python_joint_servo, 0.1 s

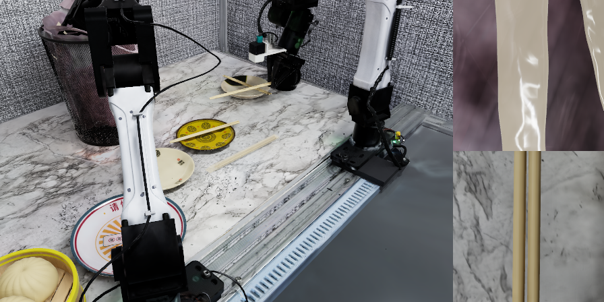R joints -15 95 62 -58 -25 -90, 287 -311 87, 11 41 -91, 96 -27 0, 9. L joints -32 144 153 -56 -50 117, 566 101 260, 79 42 -45, -59 72 -37, 14. Camera -282 464 516, 57 -60 -57, -72 -69 0
right.servo_j([-0.270, 1.657, 1.090, -1.020, -0.442, -1.573])
right.gripper.move(0.009)
left.servo_j([-0.559, 2.505, 2.667, -0.979, -0.875, 2.034])
left.gripper.move(0.014)

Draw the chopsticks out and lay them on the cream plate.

right.gripper.move(0.000)
left.servo_j([-0.573, 2.541, 2.697, -0.950, -0.937, 2.024])
left.gripper.move(0.008)
